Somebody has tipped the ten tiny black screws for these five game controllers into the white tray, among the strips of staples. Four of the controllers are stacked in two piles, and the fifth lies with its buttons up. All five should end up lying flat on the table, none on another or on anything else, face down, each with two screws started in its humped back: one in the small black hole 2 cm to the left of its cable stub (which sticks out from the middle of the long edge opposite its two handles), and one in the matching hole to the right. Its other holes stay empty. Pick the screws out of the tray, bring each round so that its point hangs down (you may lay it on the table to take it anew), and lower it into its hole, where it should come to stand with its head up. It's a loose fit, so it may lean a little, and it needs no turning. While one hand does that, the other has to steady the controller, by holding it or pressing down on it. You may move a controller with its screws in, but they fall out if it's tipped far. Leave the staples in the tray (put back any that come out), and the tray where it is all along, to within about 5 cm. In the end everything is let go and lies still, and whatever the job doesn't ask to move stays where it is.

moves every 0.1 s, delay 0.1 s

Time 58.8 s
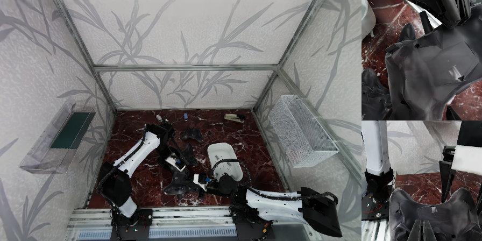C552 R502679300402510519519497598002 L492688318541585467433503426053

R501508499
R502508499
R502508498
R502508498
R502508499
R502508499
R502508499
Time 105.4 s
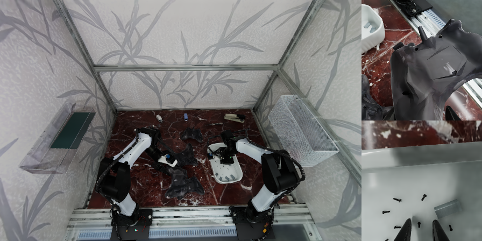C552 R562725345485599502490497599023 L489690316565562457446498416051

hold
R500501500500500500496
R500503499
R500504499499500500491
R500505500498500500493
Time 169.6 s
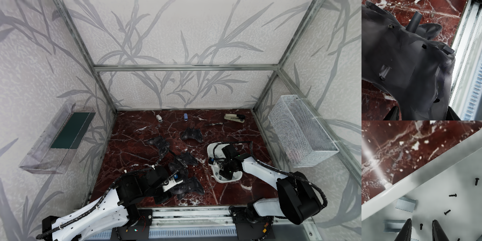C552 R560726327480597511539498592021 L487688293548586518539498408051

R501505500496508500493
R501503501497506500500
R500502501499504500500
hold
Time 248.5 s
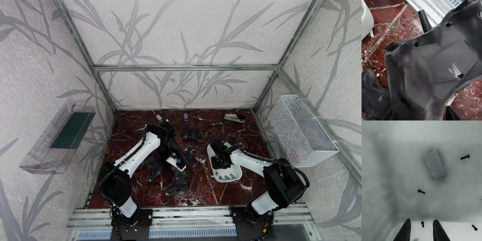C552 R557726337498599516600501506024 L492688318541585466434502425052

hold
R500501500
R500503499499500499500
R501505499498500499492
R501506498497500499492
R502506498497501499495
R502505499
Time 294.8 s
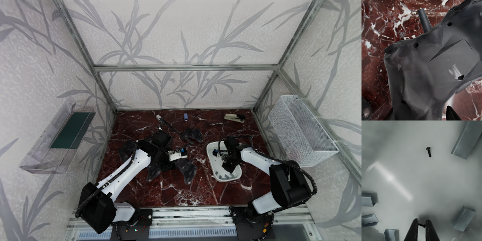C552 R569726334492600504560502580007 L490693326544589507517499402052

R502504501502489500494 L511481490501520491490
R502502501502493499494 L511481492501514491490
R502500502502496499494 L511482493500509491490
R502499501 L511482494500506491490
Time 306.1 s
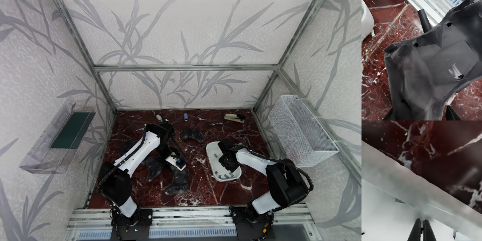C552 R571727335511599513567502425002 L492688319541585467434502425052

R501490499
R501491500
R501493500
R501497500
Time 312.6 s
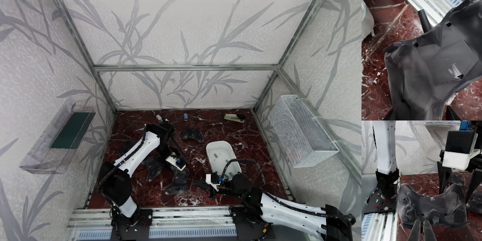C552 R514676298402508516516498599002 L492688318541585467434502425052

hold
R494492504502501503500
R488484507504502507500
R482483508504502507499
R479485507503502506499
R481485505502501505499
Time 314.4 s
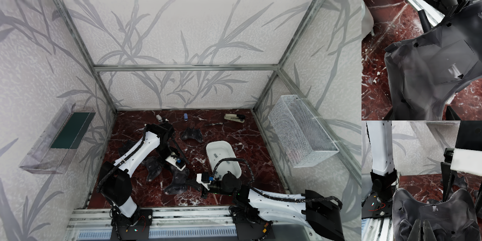C552 R505678299401508515515498599002 L492688319541585467434502425052

R496496502
R497496502
R498497502
R499498501
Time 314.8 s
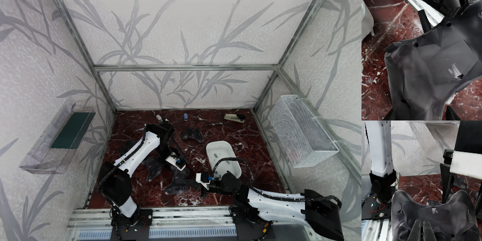C552 R504678300402508516516498599002 L492688319541585467434502425052

hold
hold
hold
hold
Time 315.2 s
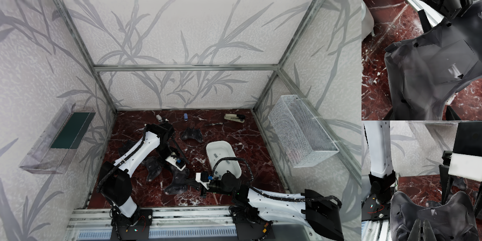C552 R504677300402508516516498599002 L492688319541585467434502425052

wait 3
R499501500500499499500
R499503500
R499505500499499498499
R500506499
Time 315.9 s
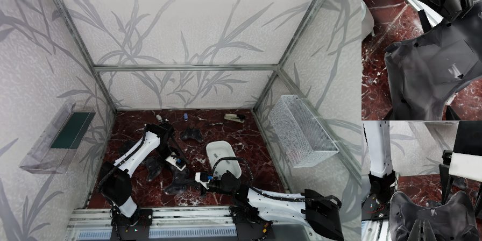C552 R504678300402509516516498599002 L492688319541585467434502425052

R500506499
R501506499499500498499
R501506499
R501504499
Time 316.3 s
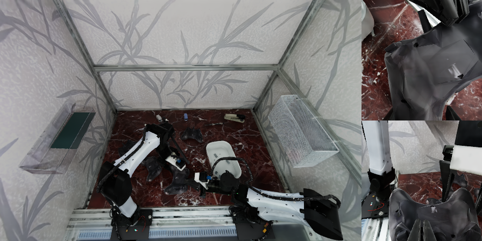C552 R504679300402511516516499599002 L492688319541585467434502425052

R501503499
R501503499
R501503500
R501503499
R501503499
R501503500
R501503499
R501503499
R501503500
R501503500
R501503500
R502500499500499500500
R502496499501500501499
R502498499
R501499500
R501501500500500501499
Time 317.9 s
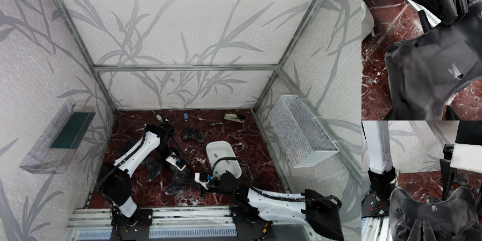C552 R504679300402511516516499599002 L492688319541585467434502425052

R501502500
R501502500
hold
hold
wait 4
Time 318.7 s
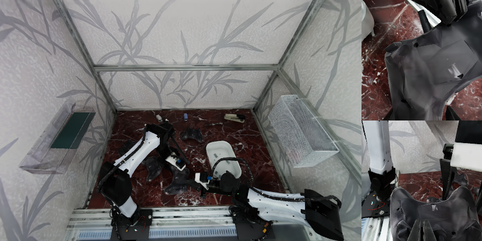C552 R504679300402511516516499599002 L492688319541585467434502425052

hold
hold
hold
R500501500500499499514
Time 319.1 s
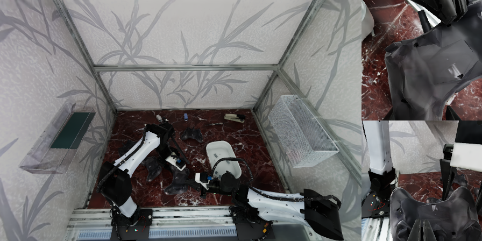C552 R504679300402510516516499599002 L492688319541585467434502425052

R500501500500500499508
R500501500500500499505
hold
hold
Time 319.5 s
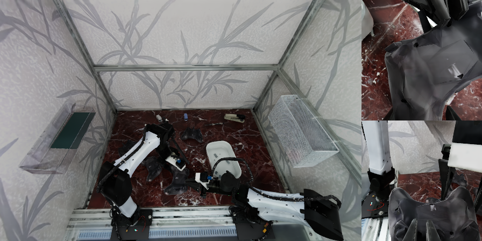C552 R504679300402510516516499599009 L492688318541585466434502425052

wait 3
R500500500
R500495500501500501500
R500491500501500502500
R504487499502500504500
R507484499503500505500
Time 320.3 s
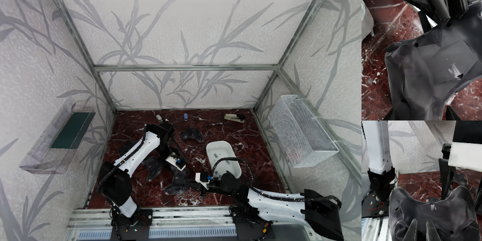C552 R504680300402511516516499599009 L492688318541585467434502425052

R520482496503500506500
R531483494503500505500
R532492503497507503500
R525501512492513501500
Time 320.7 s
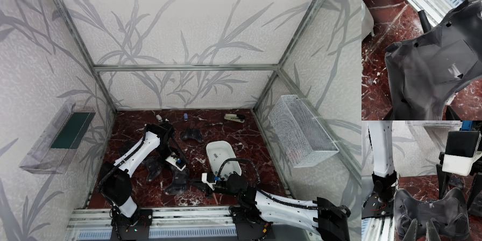C552 R511675299402506517517498598009 L492688318541585467434502425052

R519513520486517498500
R520518527482522497500
R522516530482524498500
R523510530483526500500
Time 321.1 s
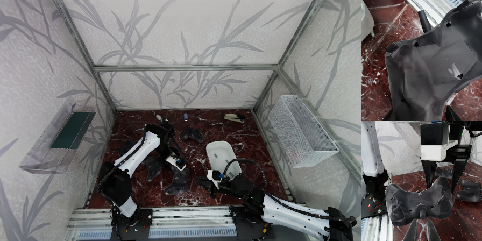C552 R517677303405511529530508595009 L492688318541585467434502425052

R523509531483526500500
R523509532483526500500
R523504532483526502500
R523498532485527503500
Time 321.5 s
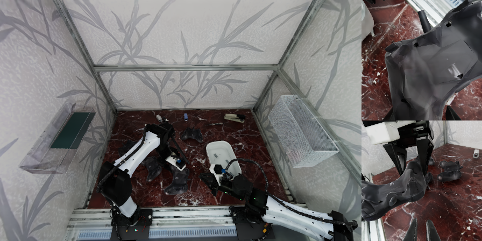C552 R524684310415523547551522583009 L492688318541585467434502425052

R522493531486527504505
R522492531486527504505
R523493532486527504500
R523496531486527504500
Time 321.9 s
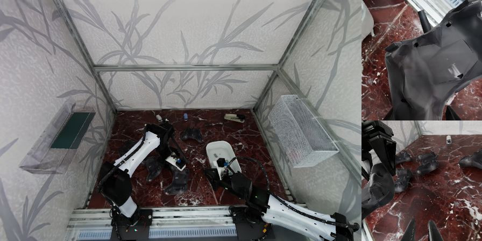C552 R530686317428533561570533564013 L492688318541585467434502425052

R523499530486526503500
R523498529487526503500
R523497529487526503500
R522496528488526504500
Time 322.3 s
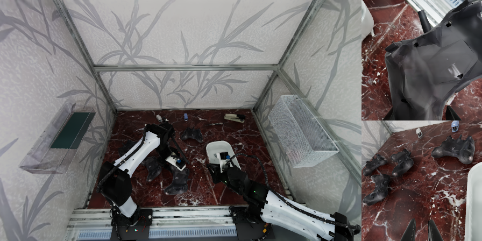C552 R537690325445547570583539539013 L492688318541585467434502425052

R522497528488526503505
R522498527488526503505
R522497527488526503500
R522497527488525503500
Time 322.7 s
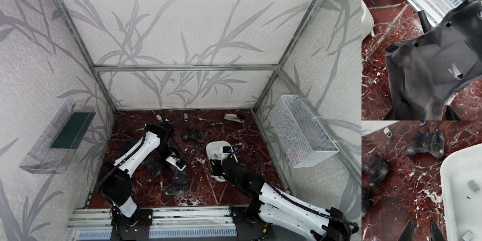C552 R543693332464560571590541512017 L492688318541585467434502425052

R522499526488525502500
R522501525488525501500
R522502525488525500500
R523502525488525500500
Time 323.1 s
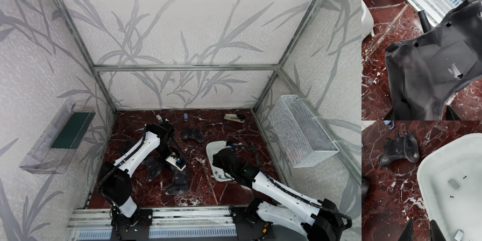C552 R549696339481572567590540484017 L492688318541585467434502425052

R524502525488525500500
R523503523488525499500
R523504522487524499505
R523505522487524499505
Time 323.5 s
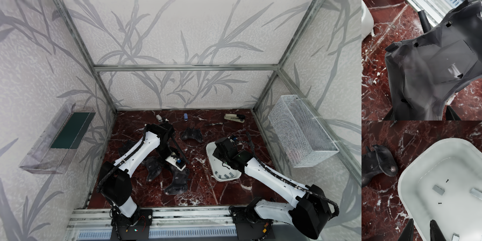C552 R555698346497582558584534457018 L492688318541585467434502425052

R524507521487524498500
R522509519486523498500
R521515516485523498500
R520519514485523498500
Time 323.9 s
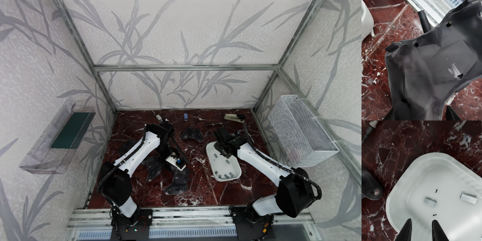C552 R561701354511589544571524434022 L492688318541585467434502425052

R517530509485522499500
R513536505486520499500
R509534501489516499500
R505529500492513499500
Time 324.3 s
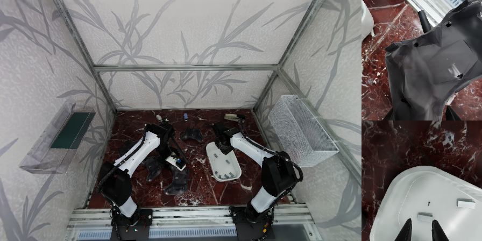C552 R565711358520594526557511418022 L492688318541585467434502425052

R503523501496510500500
R502519502497509500500
R502518503498507499500
R502516503499506499500
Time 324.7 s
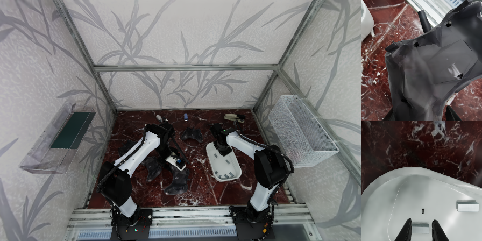C552 R566718357522596517549504413022 L492688318541585467434502425052

R501513504500505499500
R501511504500505500500
R502512503499504499500
R502513502499504499500
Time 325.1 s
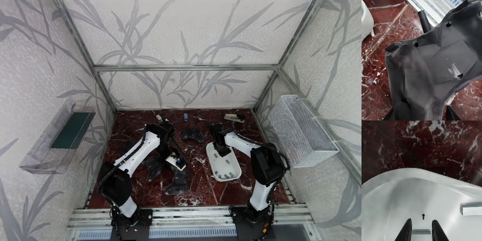C552 R566722357523596515546503411022 L492688318541585467434502425052

R503512502499504499500
R502509502499503499500
R503506502
R503505502
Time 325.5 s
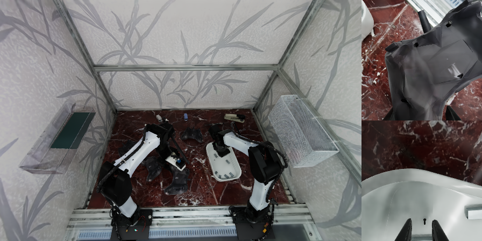C552 R566724358523596514544503410022 L492688318541585467434502425052

R503503502
R503503502
R502503502
R502502502
R501500502
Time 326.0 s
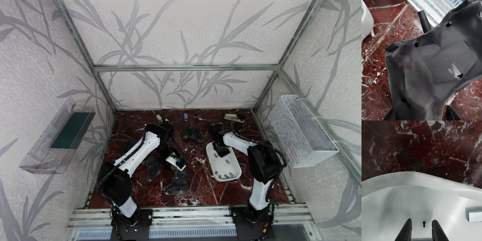C552 R566725358524596513543502410022 L492688318541585467434502425052

R501499502
R501499501
hold
R502500499
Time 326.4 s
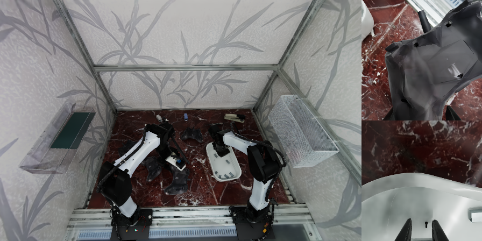C552 R566725358524596514543502410022 L492688318541585467434502425052

R502500499
R502500499
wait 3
R501502499
R501503498
R501505497498500499491
R501506496498499499491
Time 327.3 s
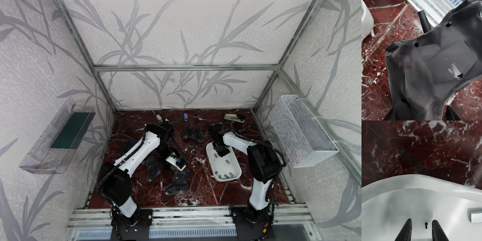C552 R566725358524596514543502410020 L492688318541585467434502425052

R500506496498499499494
R500504497
R500503497
R500503497
R500503497
R500503497
R500505497
R500506498498500500500
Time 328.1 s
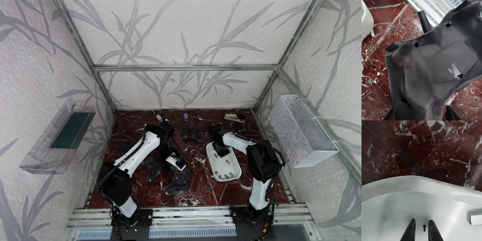C552 R566726358525596513543501410013 L492688318541585467434502425052

R500505499
R499503501
R498501501
R498501501
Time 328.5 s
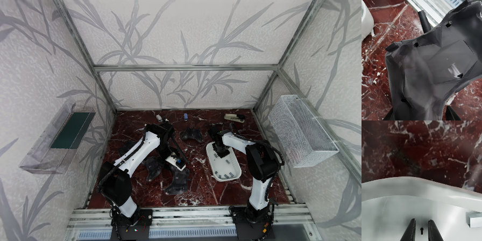C552 R567728357525596511543499410013 L492688318541585467434502425052

R498501501
R498501501
R498501501
hold
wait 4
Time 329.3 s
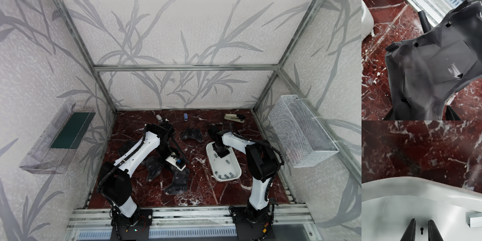C552 R567728357526596511543499410013 L492688318541585467434502425052

hold
R499500500
R500499500
R500500499500500500488
R500500499500500500488
R500500498
R501500498
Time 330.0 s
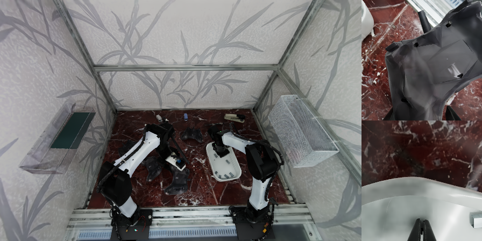C552 R566728358525596512543500410002 L492688318541585467434502425052

R501499498
R501500498
R500500498
R500500498
R501493498
R501486498
R501487498
R499487500
R499489502
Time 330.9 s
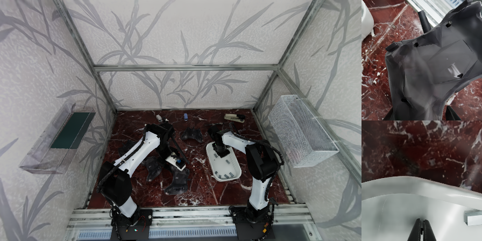C552 R567727357526596510543497410002 L492688318541585467434502425052

R499490503
R499490504503500501500
R498490504503500501500
R498490504503500501500
R499490504503500501500
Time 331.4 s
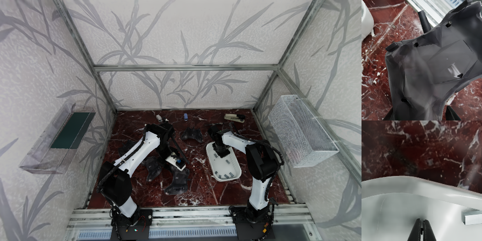C552 R567727356526596509543497410002 L492688318541585467434502425052

R499491503
R499493502
R499496501
hold
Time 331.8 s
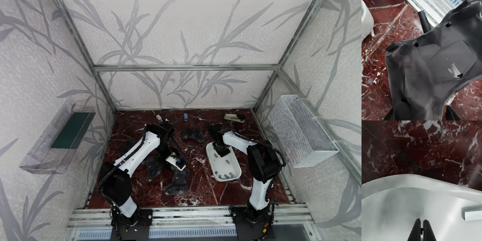C552 R566724357525596511543499410002 L492688318541585467434502425052

hold
hold
R500478501503497501500
R500455501505493501500
R496446497510488501500
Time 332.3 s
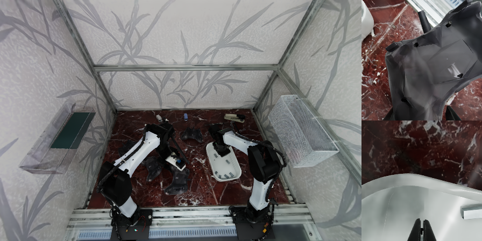C552 R567722357525596512544500410002 L492688318541585467434502425052

R492449493513483501500
R490468485513480499500
R490485481512478497500
R489494485514479497500
